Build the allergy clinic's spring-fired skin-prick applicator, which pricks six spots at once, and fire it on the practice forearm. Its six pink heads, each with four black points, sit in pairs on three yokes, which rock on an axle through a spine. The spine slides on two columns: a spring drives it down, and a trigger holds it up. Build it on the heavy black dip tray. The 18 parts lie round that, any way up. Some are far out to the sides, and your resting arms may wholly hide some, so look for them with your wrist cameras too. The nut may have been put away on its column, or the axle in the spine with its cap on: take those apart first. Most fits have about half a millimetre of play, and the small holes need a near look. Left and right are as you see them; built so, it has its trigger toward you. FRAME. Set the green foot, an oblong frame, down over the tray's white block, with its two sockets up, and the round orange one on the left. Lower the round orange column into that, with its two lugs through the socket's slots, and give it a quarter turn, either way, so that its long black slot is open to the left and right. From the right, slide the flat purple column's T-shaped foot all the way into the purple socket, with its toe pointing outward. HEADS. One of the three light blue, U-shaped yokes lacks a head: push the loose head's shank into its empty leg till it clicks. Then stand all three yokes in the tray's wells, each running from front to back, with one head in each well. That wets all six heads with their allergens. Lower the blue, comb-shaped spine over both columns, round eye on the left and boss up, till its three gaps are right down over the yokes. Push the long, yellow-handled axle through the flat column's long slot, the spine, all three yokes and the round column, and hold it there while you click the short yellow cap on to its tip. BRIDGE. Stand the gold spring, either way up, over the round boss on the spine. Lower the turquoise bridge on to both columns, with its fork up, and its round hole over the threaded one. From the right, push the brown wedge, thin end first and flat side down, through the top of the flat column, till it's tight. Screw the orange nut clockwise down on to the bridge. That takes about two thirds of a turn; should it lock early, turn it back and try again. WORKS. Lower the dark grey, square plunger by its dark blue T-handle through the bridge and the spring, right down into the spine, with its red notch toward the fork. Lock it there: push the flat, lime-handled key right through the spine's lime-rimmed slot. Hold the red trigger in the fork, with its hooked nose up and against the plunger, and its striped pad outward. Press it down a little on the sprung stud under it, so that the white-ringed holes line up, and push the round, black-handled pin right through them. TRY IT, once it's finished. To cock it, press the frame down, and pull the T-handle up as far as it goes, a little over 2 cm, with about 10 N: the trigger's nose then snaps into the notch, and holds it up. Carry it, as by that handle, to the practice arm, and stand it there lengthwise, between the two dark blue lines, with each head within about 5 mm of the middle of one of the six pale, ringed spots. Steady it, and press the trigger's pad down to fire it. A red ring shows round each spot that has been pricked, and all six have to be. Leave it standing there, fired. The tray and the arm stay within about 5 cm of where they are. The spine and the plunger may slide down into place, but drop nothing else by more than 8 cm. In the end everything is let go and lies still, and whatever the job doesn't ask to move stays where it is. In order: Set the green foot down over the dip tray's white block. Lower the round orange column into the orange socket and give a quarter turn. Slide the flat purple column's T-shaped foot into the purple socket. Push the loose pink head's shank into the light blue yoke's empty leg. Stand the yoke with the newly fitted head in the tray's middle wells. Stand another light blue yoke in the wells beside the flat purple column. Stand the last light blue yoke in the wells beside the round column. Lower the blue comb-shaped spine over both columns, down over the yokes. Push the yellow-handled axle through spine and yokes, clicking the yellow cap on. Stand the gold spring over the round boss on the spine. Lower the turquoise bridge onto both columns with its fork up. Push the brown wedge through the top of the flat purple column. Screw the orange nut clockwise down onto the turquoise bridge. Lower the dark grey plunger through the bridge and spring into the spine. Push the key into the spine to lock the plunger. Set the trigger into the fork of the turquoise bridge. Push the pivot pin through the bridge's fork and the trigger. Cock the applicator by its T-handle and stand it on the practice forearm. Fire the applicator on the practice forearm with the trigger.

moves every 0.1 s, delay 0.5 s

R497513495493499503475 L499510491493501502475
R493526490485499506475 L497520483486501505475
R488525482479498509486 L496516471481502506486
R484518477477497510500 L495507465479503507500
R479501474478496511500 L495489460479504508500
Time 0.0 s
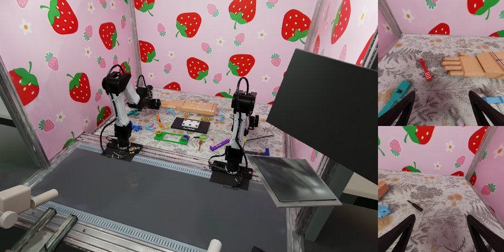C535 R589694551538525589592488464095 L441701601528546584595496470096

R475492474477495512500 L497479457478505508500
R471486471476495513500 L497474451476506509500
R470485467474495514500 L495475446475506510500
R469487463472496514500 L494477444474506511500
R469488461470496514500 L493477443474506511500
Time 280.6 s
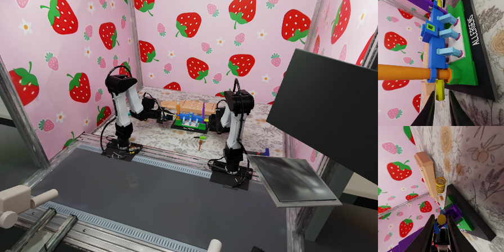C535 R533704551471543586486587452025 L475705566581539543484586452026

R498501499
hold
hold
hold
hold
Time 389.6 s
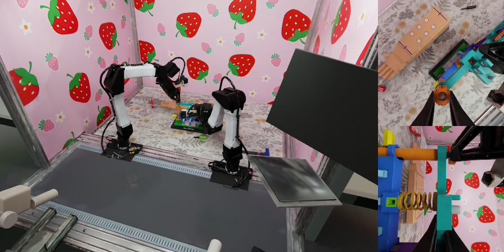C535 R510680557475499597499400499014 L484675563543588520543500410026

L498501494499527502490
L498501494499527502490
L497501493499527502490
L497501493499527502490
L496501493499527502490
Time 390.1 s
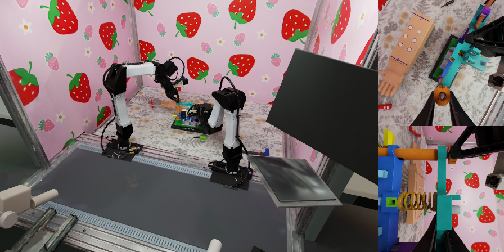C535 R510680557475499597499400499014 L484675564547588507514501401026

L497501494499527502490
L496501494499526502490
L496501494499526502490
L495501494498526502490
L495501494498526502490
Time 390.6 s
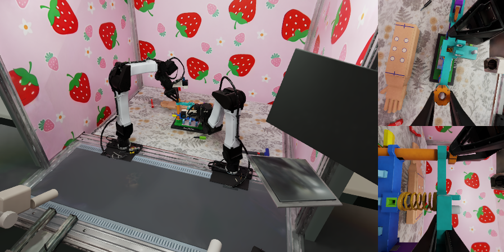C535 R510680557475499597499400499014 L484675564547588493484501401026

L495500493498526502490
L496500496499521502490
L498500498499516501490
L500500501499512501490
L500500500499508501490
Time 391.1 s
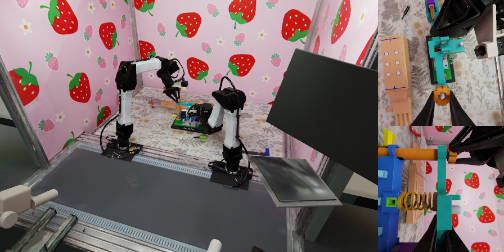C535 R510680557475499597499400499014 L484675564542588479455500411026

L500500500499505501490
L500500500500503500490
hold
hold
L501496500500500500524
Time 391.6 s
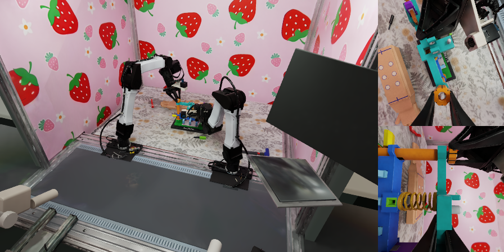C535 R510680557475499597499400499014 L484675564536589472439500421026

L503493499500499500524
L503493499500499500520
L503490499
L503490498
L503491498
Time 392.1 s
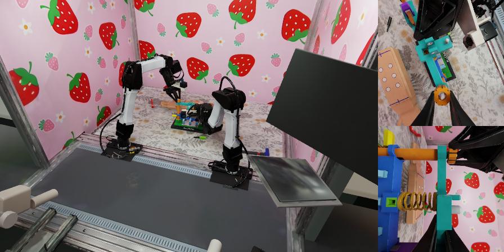C535 R510680557475499597499400499014 L483675564536589471437500423027

L503491498
L503491498
L502493498
L501495498
L501496498
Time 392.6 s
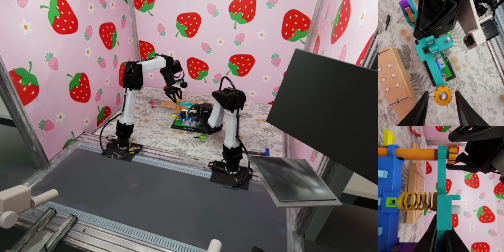C535 R510680557475499597499400499014 L483676565535589470437499423048

L501496498
L501496499
L501497499
L501497499
L501497499
